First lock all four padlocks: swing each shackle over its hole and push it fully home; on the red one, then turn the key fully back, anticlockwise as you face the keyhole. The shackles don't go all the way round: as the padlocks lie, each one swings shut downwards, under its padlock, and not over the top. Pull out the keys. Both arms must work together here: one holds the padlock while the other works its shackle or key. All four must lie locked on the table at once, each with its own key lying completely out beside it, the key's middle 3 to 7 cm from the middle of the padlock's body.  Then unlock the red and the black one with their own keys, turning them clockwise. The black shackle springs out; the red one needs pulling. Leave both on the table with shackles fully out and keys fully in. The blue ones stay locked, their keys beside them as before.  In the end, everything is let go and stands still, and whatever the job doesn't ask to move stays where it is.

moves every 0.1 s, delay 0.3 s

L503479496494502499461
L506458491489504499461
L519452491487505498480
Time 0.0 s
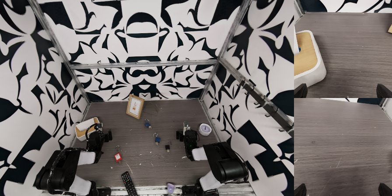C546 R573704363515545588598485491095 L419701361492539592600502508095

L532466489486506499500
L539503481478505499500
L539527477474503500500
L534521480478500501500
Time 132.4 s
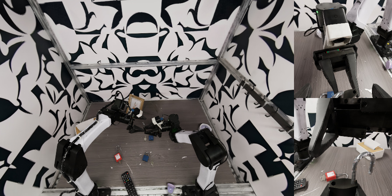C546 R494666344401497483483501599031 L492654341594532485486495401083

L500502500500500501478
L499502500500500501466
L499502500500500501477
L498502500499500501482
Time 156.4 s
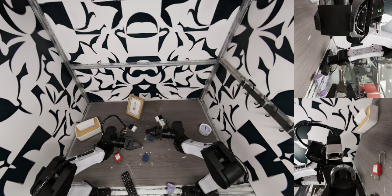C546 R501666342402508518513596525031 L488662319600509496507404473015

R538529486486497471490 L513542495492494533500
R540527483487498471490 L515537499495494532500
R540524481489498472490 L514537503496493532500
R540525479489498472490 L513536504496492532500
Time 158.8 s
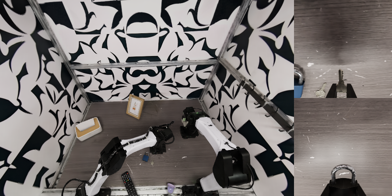C546 R564687342497600509600502502031 L520709324509600503600491500015

R503499486492500499490 L489517507499502508500
R502499487492500499490 L490516507499502508500
R501500489494500500490 L490515506499501508500
R501500491495500500490 L490514506499501508500
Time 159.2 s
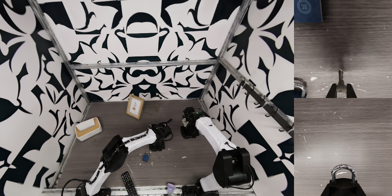C546 R565687341499600508600500502031 L519711329508600504600492503015

R501500494 L488515506498501508500
R500500497 L488514503498501508500
L488514500498501508500
L488513498498501508500
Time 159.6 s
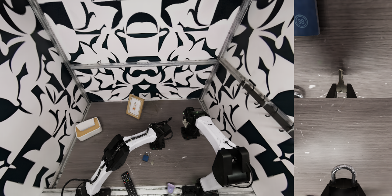C546 R566687339500600503600500502031 L520712332509600505600491503015

L489512497498501508500
L488512496498501508500
L488512496498501508500
L489511496498501508500
L492507497498501506500
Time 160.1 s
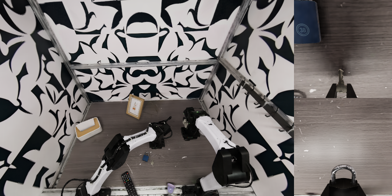C546 R566687338500600501600500502031 L519713334509599505600491503015

L495502498499501504500
L498499498
L499498499
hold
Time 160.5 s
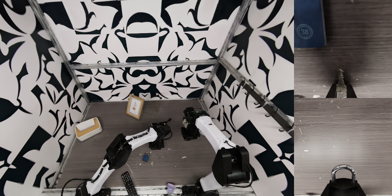C546 R566687338500600501600500502031 L517716333502600503600498502015

hold
hold
hold
hold
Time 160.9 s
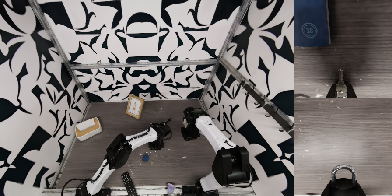C546 R566687338500600501600500502031 L516716333501600503600499502015

hold
L501499500500500499521
L501499500500500499521
L501499500500500499513
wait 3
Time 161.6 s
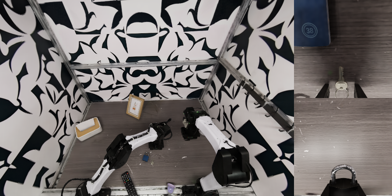C546 R566687338500600502600500502031 L516716333501600503600499502035

hold
hold
L501496500
L500492499
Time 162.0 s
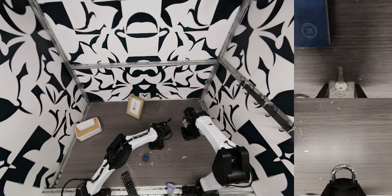C546 R566687338500600502600500502031 L517716333501600503600499501035

L500486499
L500480499
L501472500
L500466499
L493461497502501500500
